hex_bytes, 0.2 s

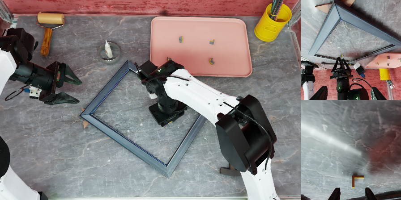R 70 803 274, 9 98 -16, 87 0 50, 27. L -208 685 325, 66 75 -1, 0 1 100, 54. Camera 836, 1 92 40, 100 -1 0

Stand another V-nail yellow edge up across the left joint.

8057FB8597FA7D0801AD580080080080080080062F
